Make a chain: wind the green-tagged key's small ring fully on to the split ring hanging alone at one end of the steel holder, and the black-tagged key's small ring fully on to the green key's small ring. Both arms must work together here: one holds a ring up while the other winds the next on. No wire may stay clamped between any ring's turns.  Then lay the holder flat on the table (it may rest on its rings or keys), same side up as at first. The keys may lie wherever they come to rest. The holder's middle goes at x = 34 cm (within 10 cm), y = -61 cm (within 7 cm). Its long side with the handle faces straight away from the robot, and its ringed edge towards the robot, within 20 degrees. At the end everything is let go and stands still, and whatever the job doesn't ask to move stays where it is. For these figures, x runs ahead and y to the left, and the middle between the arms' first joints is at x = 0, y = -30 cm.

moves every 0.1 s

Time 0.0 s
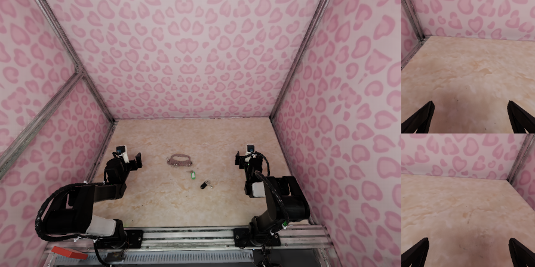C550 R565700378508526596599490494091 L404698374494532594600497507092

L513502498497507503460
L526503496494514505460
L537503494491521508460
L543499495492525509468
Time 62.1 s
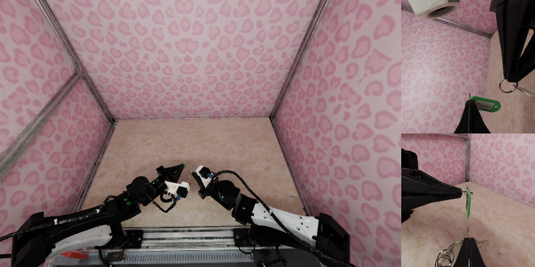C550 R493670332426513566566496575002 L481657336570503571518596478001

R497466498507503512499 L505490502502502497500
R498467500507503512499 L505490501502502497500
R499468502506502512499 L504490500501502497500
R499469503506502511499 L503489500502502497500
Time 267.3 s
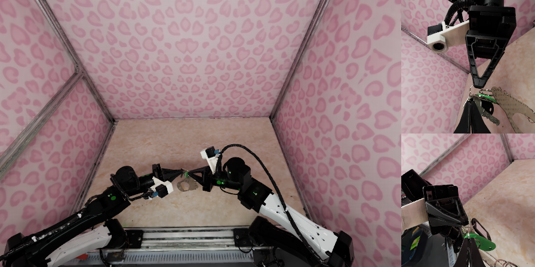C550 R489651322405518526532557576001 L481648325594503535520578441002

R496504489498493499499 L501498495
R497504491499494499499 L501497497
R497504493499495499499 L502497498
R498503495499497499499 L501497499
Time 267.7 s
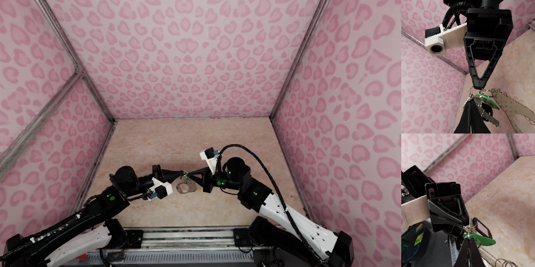C550 R489652320404518522529558576001 L481648323594504533518578440002

R498503497 L501497501
R499503499 L500497502
R499503500 L500497502
R500503500 L500497502
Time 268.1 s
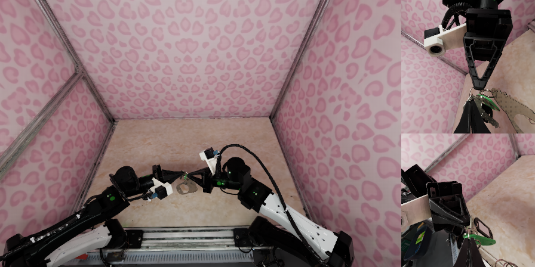C550 R489651320404518521528558576001 L481648323594504533518578440002

R500503500 L500497502
R500503501 L500497502
R500503501 L500497503
R500502500 L499497502
R500502500 L499496502
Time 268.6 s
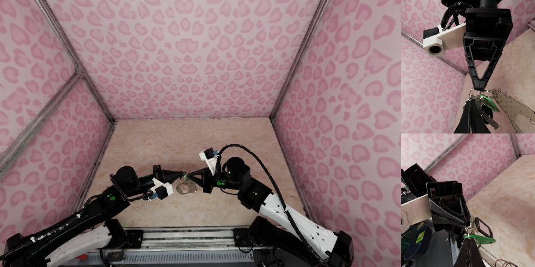C550 R489652320404518521528558577001 L481648323594504533518578440002

L499496502
L499496502
R500502500 L499496502
R500502501 L499497501
R500502501 L499497501
R501500496497498501499 L499495498499503499500
R502498491495496503499 L499494494498506500500
R503497487493494505499 L499493490497509500500
R503495484492492506499 L500493486496512500500
R503497483491491506499 L500494485495513500500
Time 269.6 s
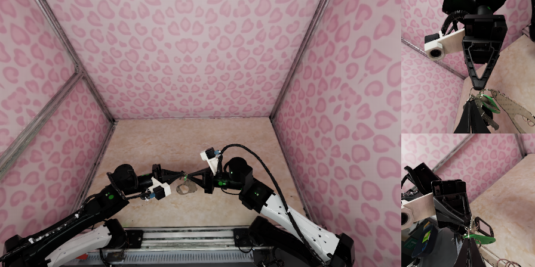C550 R489649318403515518524561576001 L482646321596504527514578439002

R501500483491491506499 L499497485493513500500
R501503483492492505499 L499499486492512501500
R501505485492493505499 L499501486492510500500
R501505486493493504499 L500502487492508499500
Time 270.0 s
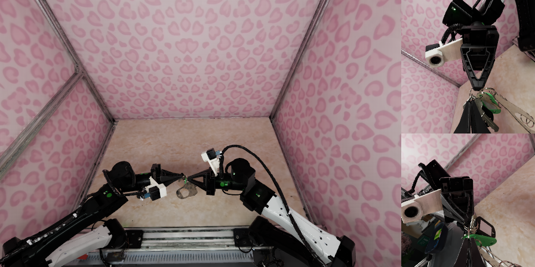C550 R489647313401510511515567573001 L482643318599503516508576435002

R501505486493493504499 L499502488492507498500
R501504488494493504499 L499502489493506497500
R501506490495495503499 L498503493494504498500
R501508493496496501499 L498504495496502499500
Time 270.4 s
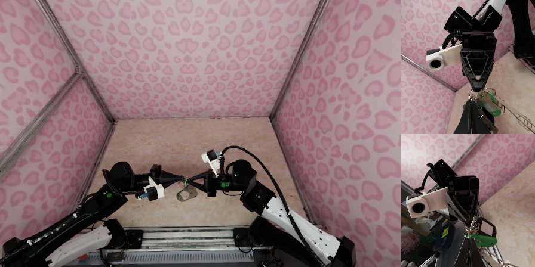C550 R489646311400506506509569572001 L482642316599501511507574433002

R501509495497498500499 L497506497496501500500
R501510496497498500499 L497507499496501500500
R501510497497499500499 L498507499496500501500
R501510498497499499499 L498507499497500501500
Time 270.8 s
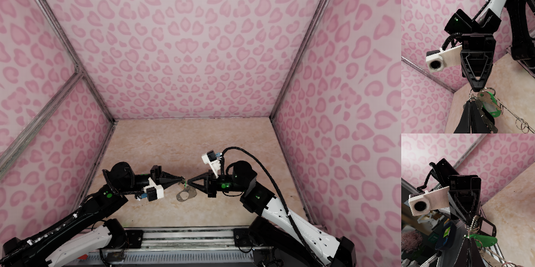C550 R489646310400505505507570571001 L482643315600501509506572431002

R501507499497499499499 L498504500
R501505499 L498503502
R500505500 L499502501
R500504500
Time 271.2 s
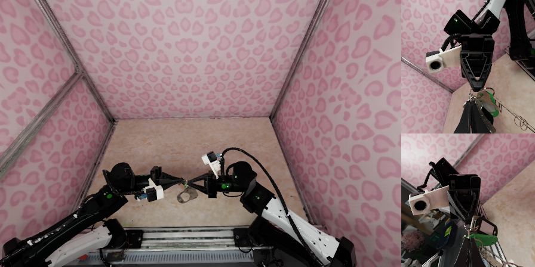C550 R490647310400505504506571570001 L482644314600501509505571430002

R500503500
R500502500
hold
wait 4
R500490493500498496499 L500490494500501492500
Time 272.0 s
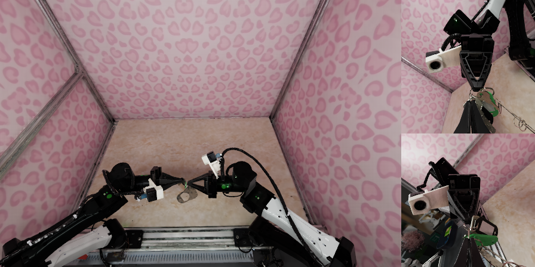C550 R490647310400506504507571570001 L482644314600501509505571430002

R501479485500496493499 L500480486500504485500
R501468478500494491499 L500469478502506478500
R501460474502493491499 L500461475503506475500
R501460473502493491499 L500461475502507474500
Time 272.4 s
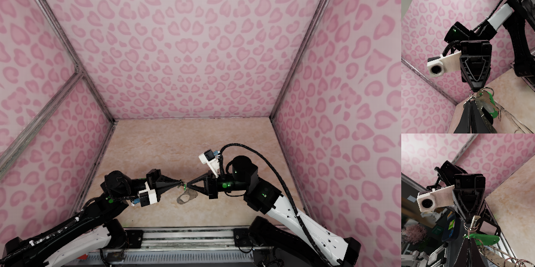C550 R490639304401514497509572569001 L482637308598482504516570430002

R502462474501493490499 L500464476501507475500
R502464475500494490499 L501466476501507475500
R503465476500494489499 L500465476501507474500
R503469476500495491499 L500468476502507476500
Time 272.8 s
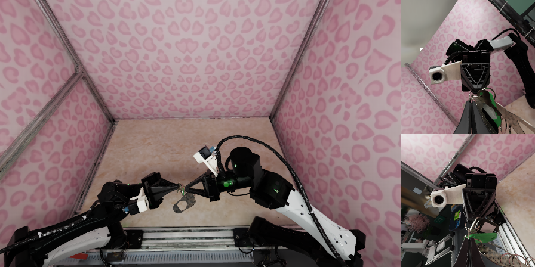C550 R490627296404524489510572569001 L482626301590458496528566431002

R502473478500495493499 L500472478502506478500
R503484485501497496499 L499482485501504485500
R502491493501498498499 L499491493500502491500
R501496498 L499497498499500496500
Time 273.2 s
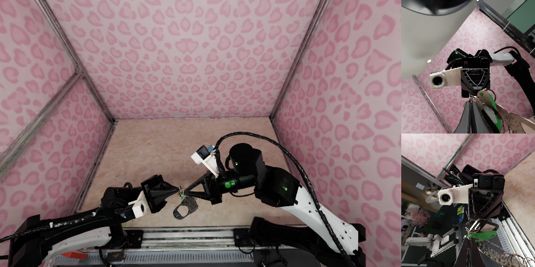C550 R491622292405528486511572568001 L483622297584447491533564430002

R500497498 L499498499
R500496498 L499498499
R500497497 L500498499
R500497498 L500498499
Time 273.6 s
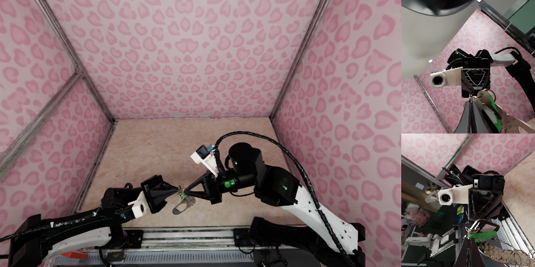C550 R491622292405528486511572569001 L483621297583445492534563430002

R501498498
R500498498
hold
hold
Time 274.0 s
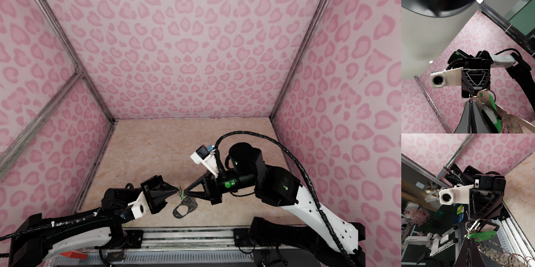C550 R491621292405528485511571569001 L483621296583444491535562430002

hold
hold
hold
hold
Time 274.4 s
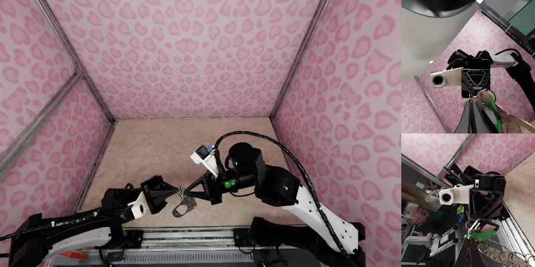C550 R491621292405528485511571569001 L483621296583444491535562430002

hold
hold
hold
hold
